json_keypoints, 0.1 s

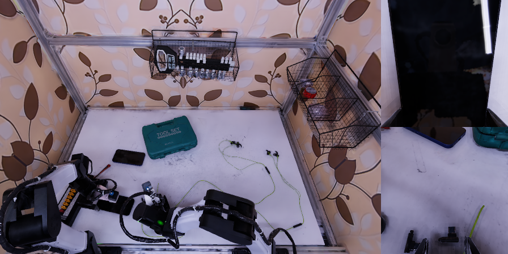R 217 116 24, 75 36 -55, 44 -90 2, 30. L 207 327 14, -4 -17 -98, -98 20 0, 71. Camera -118 -47 890, 64 0 -77, 1 -100 0
{"right": {"points": [126.8, 73.5, 90.0, 206.4, 138.5, 23.3, 228.2, 94.1, 24.4]}, "left": {"points": [211.5, 347.7, 132.0, 162.1, 336.1, 14.1, 251.5, 317.6, 13.8]}}

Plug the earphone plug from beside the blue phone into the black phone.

{"right": {"points": [130.3, 73.6, 87.4, 208.4, 140.5, 21.0, 230.7, 97.3, 21.5]}, "left": {"points": [211.5, 348.0, 132.1, 181.8, 332.2, 14.1, 231.8, 321.9, 13.9]}}
